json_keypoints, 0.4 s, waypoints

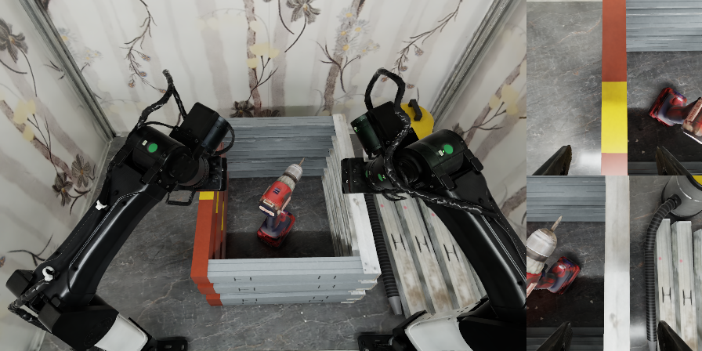R 290 -194 326, 49 0 -87, 0 -100 1, 70. L 310 146 316, 49 1 -87, -1 -100 -1, 71. Camera -81 20 876, 57 -1 -82, -2 -100 -1
{"right": {"points": [230.7, -193.2, 430.4, 289.5, -148.7, 325.5, 289.7, -238.9, 326.1]}, "left": {"points": [252.0, 145.5, 420.6, 310.1, 101.1, 315.3, 310.7, 191.6, 316.3]}}

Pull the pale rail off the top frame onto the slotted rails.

{"right": {"points": [273.6, -197.0, 340.8, 331.6, -152.8, 235.4, 331.5, -242.6, 236.0]}, "left": {"points": [298.0, 147.3, 336.3, 356.6, 103.0, 231.3, 356.9, 192.8, 232.0]}}
